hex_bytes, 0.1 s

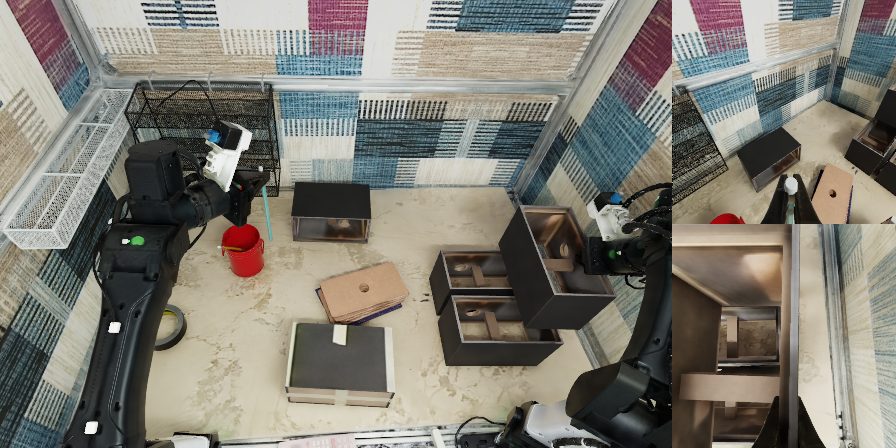R 508 608 432, 0 85 53, 100 1 -1, 9. L -109 444 467, 63 24 74, 76 0 -65, 4. Camera 888, 2 77 64, 100 -3 0

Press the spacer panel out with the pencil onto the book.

7ED7FF81A8097F3801FFF800800800800800800FFF
